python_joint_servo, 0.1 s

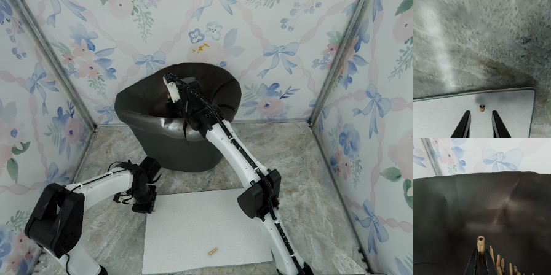R joints 37 135 153 -38 0 -1, 525 78 351, 76 55 -35, 59 -81 0, 6. L joints -24 99 62 -52 -1 -110, 268 185 35, 0 0 -100, 100 -9 0, 25. Camera -115 -73 876, 66 3 -75, 0 -100 -4
right.servo_j([0.639, 2.357, 2.673, -0.669, 0.007, -0.018])
right.gripper.move(0.006)
left.servo_j([-0.411, 1.729, 1.083, -0.915, -0.010, -1.912])
left.gripper.move(0.025)

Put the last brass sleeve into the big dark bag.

right.servo_j([0.637, 2.350, 2.678, -0.669, 0.005, -0.017])
right.gripper.move(0.025)
